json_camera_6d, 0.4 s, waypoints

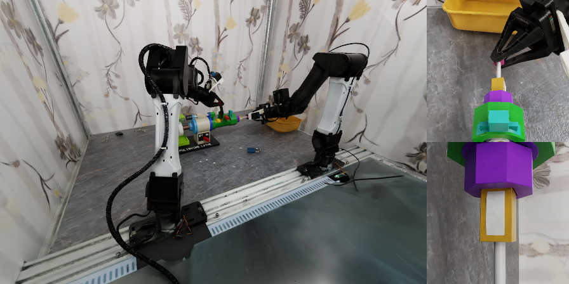R 193 -138 933, -81 8 58, -18 -98 -12, 15. L 34 -186 826, 81 21 55, 42 45 -78, 22. Camera 430, 0 -88 -48
{"right": {"position": [0.193, -0.138, 0.933], "rotation": [-0.553, 0.205, -0.808, -0.183, -0.975, -0.123], "gripper": 0.015}, "left": {"position": [0.034, -0.186, 0.826], "rotation": [0.414, -0.866, -0.279, 0.422, 0.454, -0.785], "gripper": 0.022}}

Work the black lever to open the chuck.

{"right": {"position": [0.180, -0.134, 0.926], "rotation": [-0.537, 0.201, -0.819, -0.184, -0.976, -0.118], "gripper": 0.000}, "left": {"position": [0.009, -0.178, 0.829], "rotation": [0.433, -0.881, -0.192, 0.485, 0.407, -0.774], "gripper": 0.000}}
